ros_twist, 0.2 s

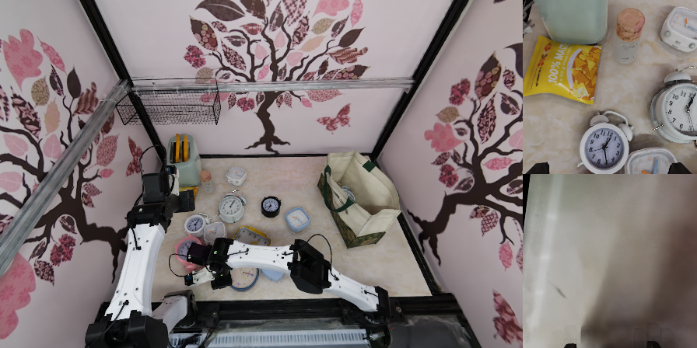R 110 212 25, -6 16 -98, 96 26 -1, 41. L 317 332 250, 69 4 -72, 6 -100 0, 70. Camera -116 60 891, 64 -1 -77, -2 -100 -1

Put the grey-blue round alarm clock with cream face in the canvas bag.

right_twist: {linear: {x: 0.001, y: 0.001, z: 0.003}, angular: {x: 0.00, y: 0.00, z: 0.00}}
right_gripper: {position: 0.042}
left_twist: {linear: {x: 0.000, y: 0.000, z: 0.000}, angular: {x: 0.00, y: 0.00, z: 0.00}}
left_gripper: {position: 0.070}
